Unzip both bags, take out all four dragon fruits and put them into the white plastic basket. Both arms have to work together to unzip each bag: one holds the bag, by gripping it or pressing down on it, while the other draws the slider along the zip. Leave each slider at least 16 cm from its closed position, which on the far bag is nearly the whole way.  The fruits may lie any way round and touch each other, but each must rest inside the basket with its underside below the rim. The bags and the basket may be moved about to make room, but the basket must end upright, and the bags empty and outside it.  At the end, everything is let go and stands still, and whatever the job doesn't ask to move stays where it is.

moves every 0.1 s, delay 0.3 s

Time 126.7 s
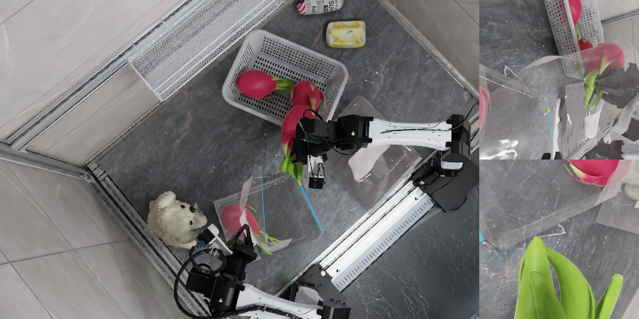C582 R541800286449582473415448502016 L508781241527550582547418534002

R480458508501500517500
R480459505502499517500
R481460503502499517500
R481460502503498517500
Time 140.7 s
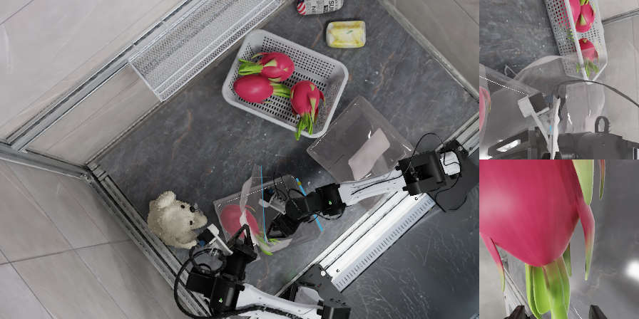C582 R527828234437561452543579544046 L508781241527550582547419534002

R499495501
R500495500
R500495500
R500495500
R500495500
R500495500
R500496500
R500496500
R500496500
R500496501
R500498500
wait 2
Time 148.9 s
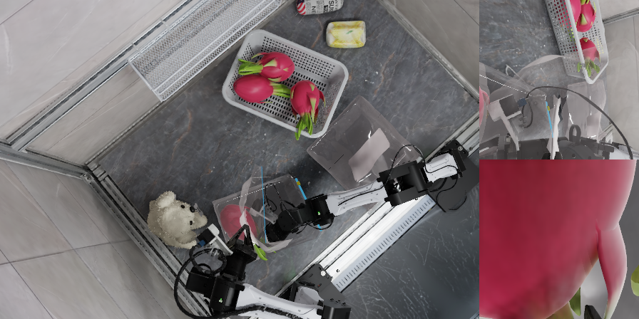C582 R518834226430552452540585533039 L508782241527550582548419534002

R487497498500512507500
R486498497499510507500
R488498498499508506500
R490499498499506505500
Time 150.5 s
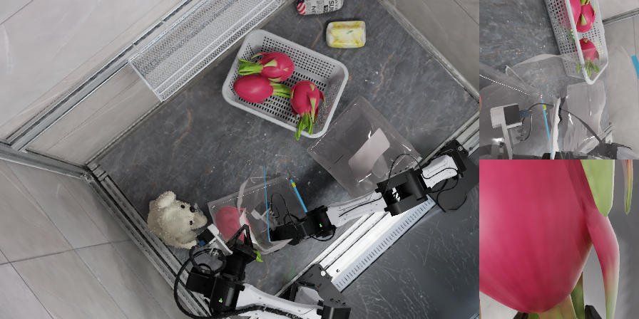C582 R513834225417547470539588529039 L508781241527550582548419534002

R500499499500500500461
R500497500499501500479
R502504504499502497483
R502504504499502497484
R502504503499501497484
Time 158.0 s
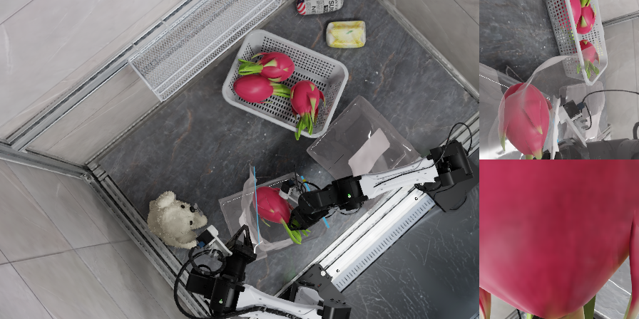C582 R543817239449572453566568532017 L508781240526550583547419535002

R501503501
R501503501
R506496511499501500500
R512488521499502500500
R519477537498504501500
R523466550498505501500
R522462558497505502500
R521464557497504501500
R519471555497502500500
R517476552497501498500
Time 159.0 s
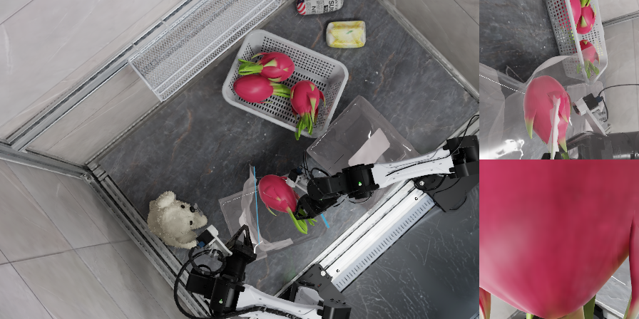C582 R547808250445570454565570528017 L508781240526550583547419534002

R513477553497500498500
R507472553497499500500
R503471547496498502500
R503476540496497502500
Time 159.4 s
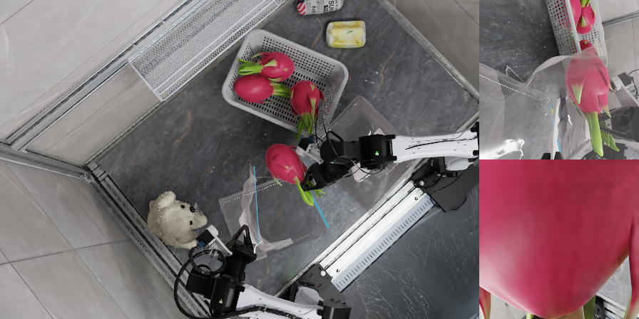C582 R550795270440566456565573522017 L508781240526550583547419534002

R504486532496496500500
R504497520496496498500
R502506516495496496500
R501512516495497495500
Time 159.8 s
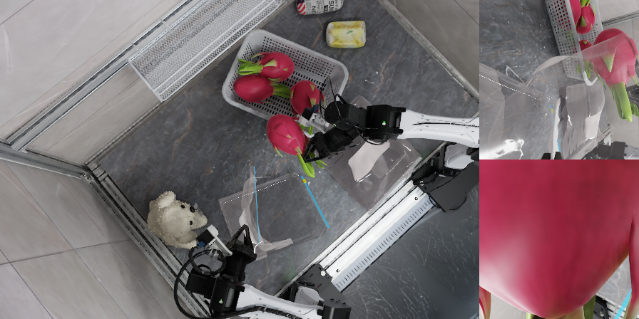C582 R549784287435562456561577519017 L508781240526550583547419534002

R500512517494498496500
R500510517495498497500
R500508513495498497500
R499507509496498498500
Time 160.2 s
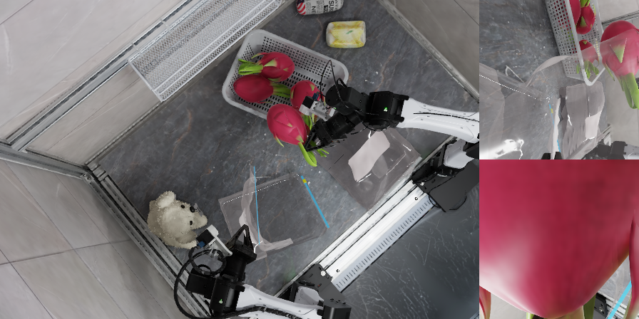C582 R550781294435561454561578518017 L508781240526550583547418534002

R499508508496498498500
R499510508496499497500
R499509510496499497500
R498510509496499497500
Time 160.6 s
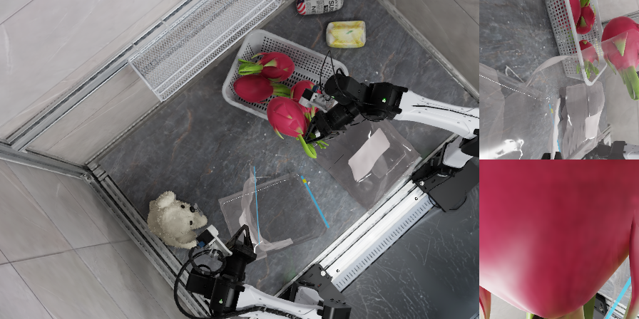C582 R550781298435560453561578516017 L508781240526550583547418534002

R499510506496499497500
R499510503496499497500
R500510501496499497500
R499510501496499498500
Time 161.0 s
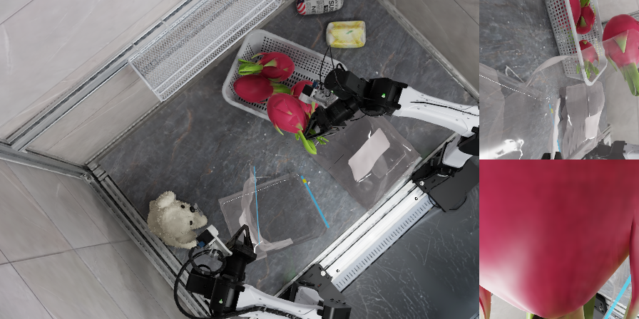C582 R550780301435560453561578516017 L508781240526550583547418534002

R499510502497499498500
R499510502497499498500
R499510502497499498500
R499507501
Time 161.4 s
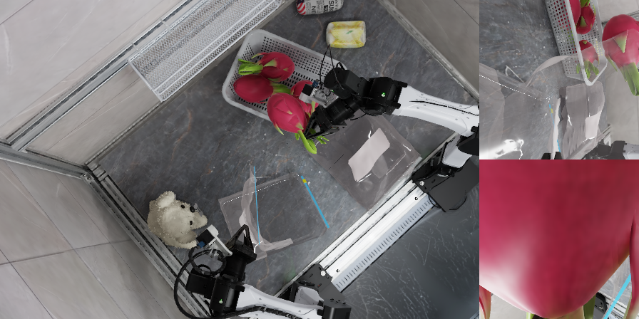C582 R550780301436560452561578515017 L508781240526550583547418534002

R500503499
hold
hold
hold
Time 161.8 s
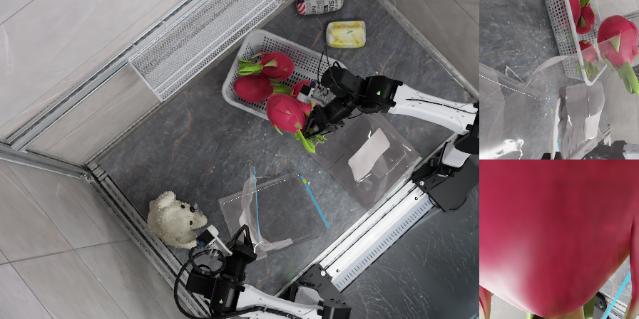C582 R549783302437559450562577513017 L508781240526550583547419534002

hold
R500505514497501499500 L505500502499501503504
R499510528494501498500 L510500505498502505500
R498514540492502498500 L514501506498502507500
R498517534492501497500 L521505509495503512500
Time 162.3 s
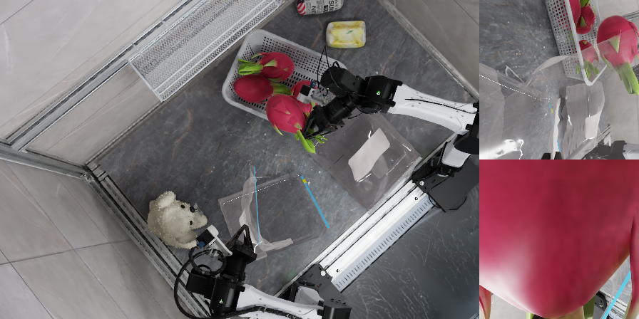C582 R549783302437559449562577513017 L508781240526550583547419534002

R501516520492500497500 L527509512493503516500
R501510508493498498500 L523510511493502516500
R500507505494498499500 L519515510492500518500
R500508508494499499500 L515521510492498519500
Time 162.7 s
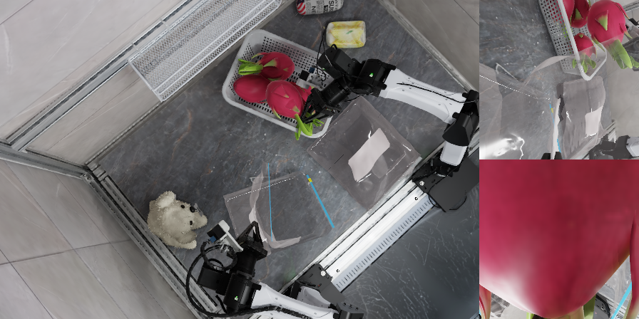C582 R549788315436557449564576505017 L516780243527552581554422532002

R500509509494499499500 L511524510492497519500
R501513511494500498500 L508530508491496522500
R500515511494500498500 L502539507489494525500
R500513507494499499500 L494540506489493525500
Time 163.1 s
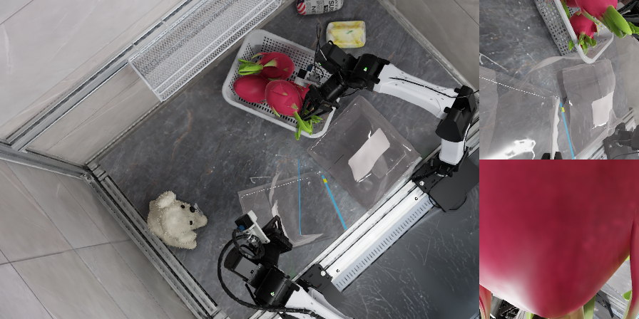C582 R549791317438555445565576502017 L532781247526558577566431529002

R500515506495499499500 L492536505491491525500
R500514505495499499500 L490526507495491525500
R500514504496500499500 L492523507497492523500
R500510502497500499500 L486514508498491518500
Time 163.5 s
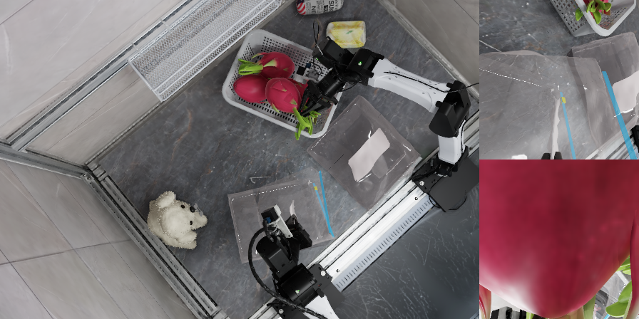C582 R549796321438554442567574497017 L542792247520568570579446530002

R500509502497500500500 L483511508499490516500
R500510502497499500500 L485508508501491515500
R500512502497500499500 L488511507500493514500
R501513502497500499500 L489508506501494512500
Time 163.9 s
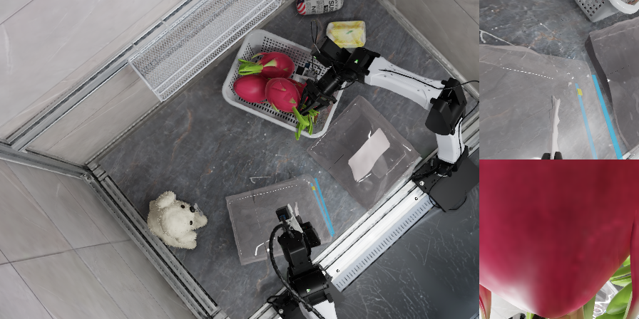C582 R549799323439553441568574496017 L546800246509574566587461531002

R501511501497500499500 L487504508502493511500
R501510501497500499500 L488503508503494511500
R501512500497500498500 L489503508502494510500
R502513500496500498500 L490504507502494510500
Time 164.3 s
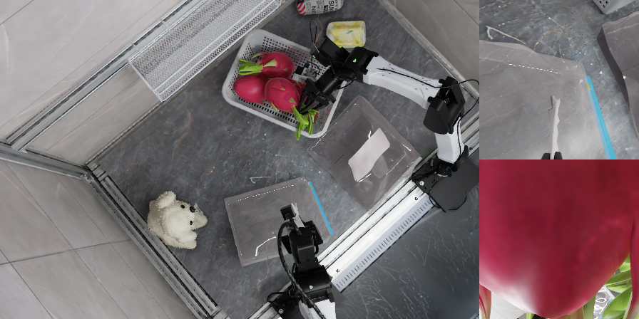C582 R549801324438552441567574495017 L548805246503577563589469533002

R502512500497500498500 L490505506501494509500
R502510500497500499500 L489503506502494508500
R502509499497499499500 L487502505502494506500
R502509498497499499500 L487501504501494505500
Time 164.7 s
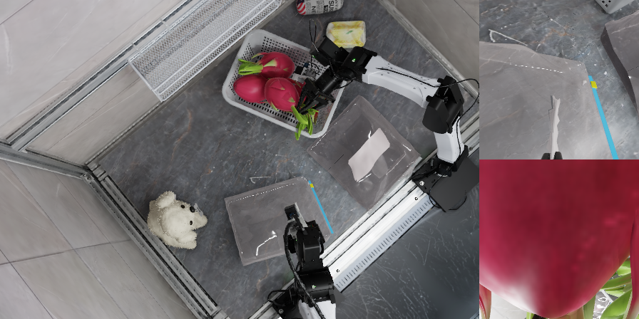C582 R548802324438552440567574494017 L549806247499577564591474532002

R502509498497499498500 L488501504501495505500
R502507498497500498500 L488501504501495505500
R502507498498500498500 L488501504501495505500
R502507498 L490500504501496504500
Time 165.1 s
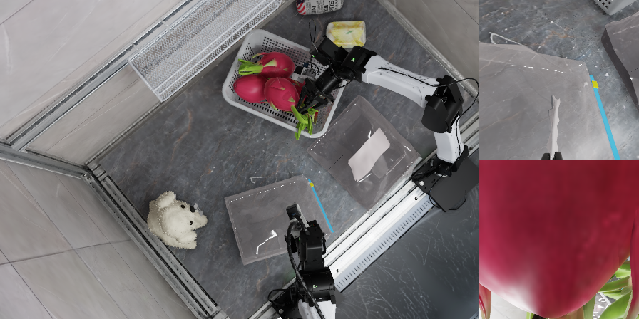C582 R548803325438551440567574494017 L549806247497576565592476532002

R501507498 L493500503501497503500
R501506499 L496499502
R501506499 L498499501
R501506500
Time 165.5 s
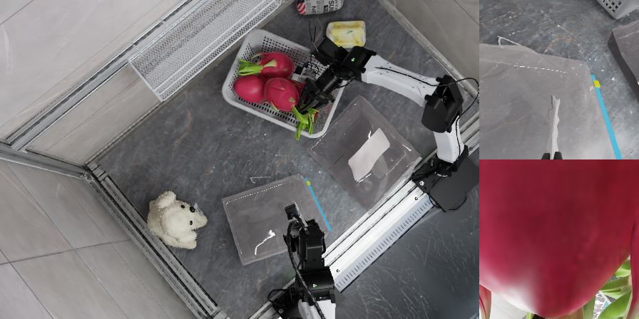C582 R549803325438550439567574493017 L547807248493576565591479534002

R501506500
R501504501
R501503501
R501503501
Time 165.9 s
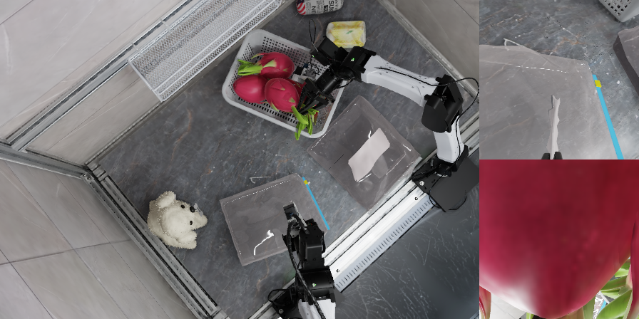C582 R549803324438549439567574493017 L546807248491576565591480536002

R500503501
R500502501
R500502501
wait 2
R501500501500500499530 L501499500500501499533
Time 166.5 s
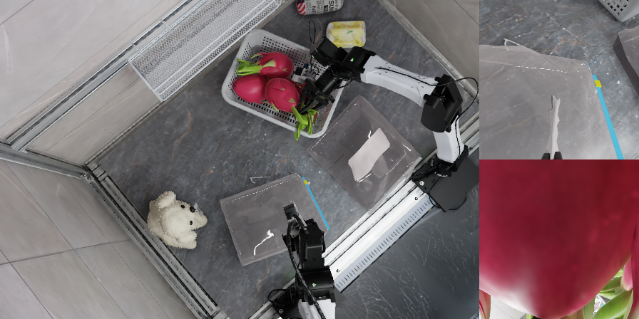C582 R549804324439550439567574493017 L546807248491576565591480536002

R501499501500500500530 L501498500500500500533
R502492502500500501518 L501496497500500500520
R503483502500499503500 L500494494
R507474506500499503500 L499488490
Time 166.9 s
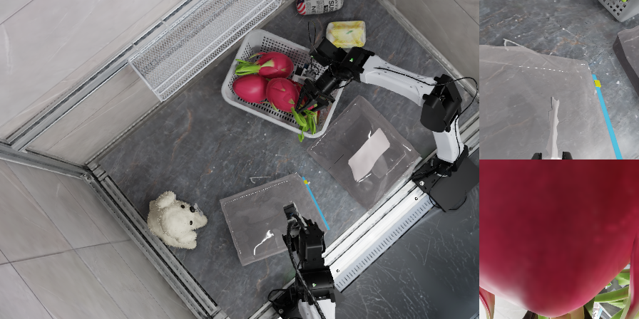C582 R549806325440552439569572492036 L546806248492575565591479536024

R510466511501499505500 L500483486
R516457519502499506500 L500472486
R523453522501498506500 L500466487
R518461514500497505500 L500475489
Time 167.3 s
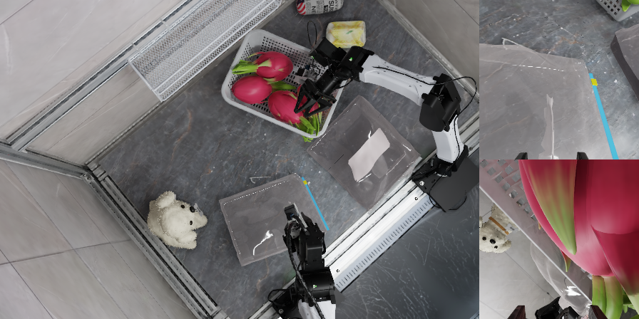C582 R551806326441553439572569491045 L546806247492576565591479535034

R512473503499496504500 L500488491
R506485493498496503500 L500501492496500500500
R502488489498496504500 L499501494497500500500
R500486491499497505500 L499499496
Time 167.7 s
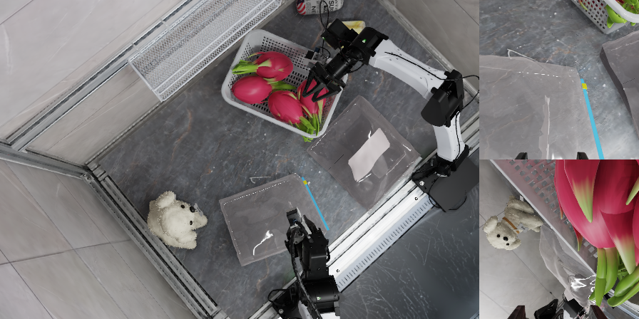C582 R556796335438553442570571491045 L546796245492573567591478535034

R499485492500497506500 L500498498
R499485493500497505500 L500496500
R499487495500498505500 L500496501
R500488498500499504500 L500497501
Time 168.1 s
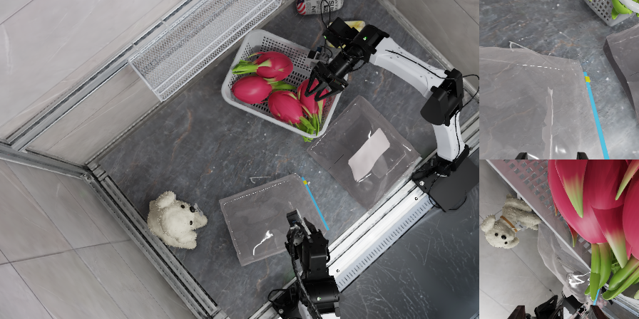C582 R557797334440553441571570491045 L547797243492576565591479536034

R499489500501500503500
R500491500
R500492501
R500492501
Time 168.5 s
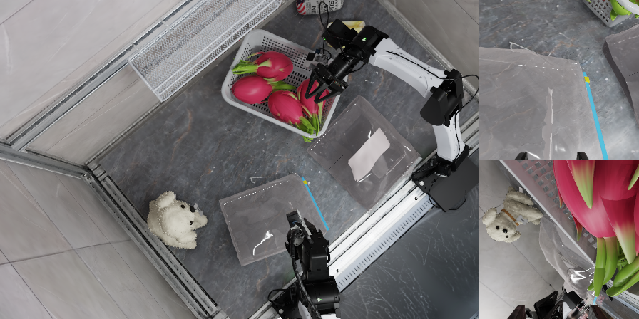C582 R557795333440551439569572491045 L547796243492575565591479536034

R500494501
R499497501
hold
hold
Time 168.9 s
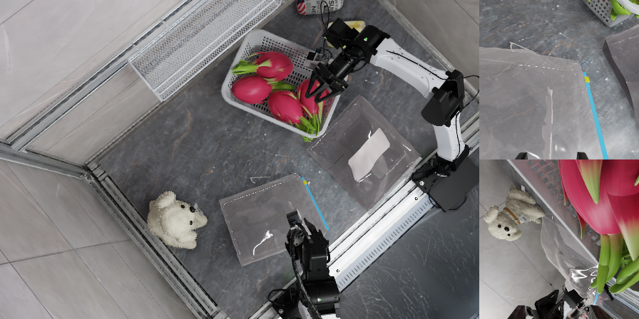C582 R557794333439550439568573492045 L547796243492575565591479536034

hold
hold
hold
hold
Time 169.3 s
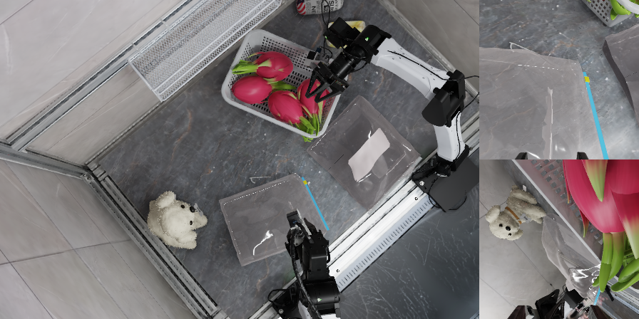C582 R557793333439550439568573492045 L547796243492575565591479535034

hold
hold
hold
hold
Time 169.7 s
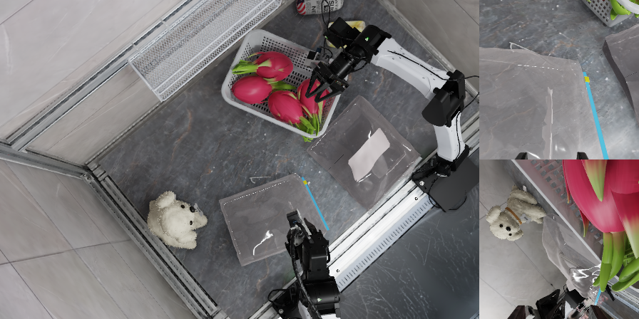C582 R557793333439550439568573492045 L547796243492575565591479535034

hold
hold
hold
hold
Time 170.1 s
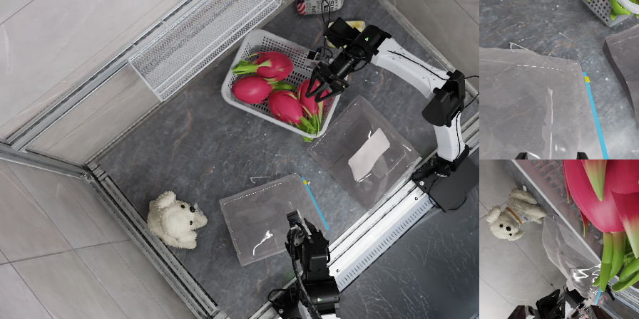C582 R557793333439550439568573492045 L547796243492575565591479535034

done
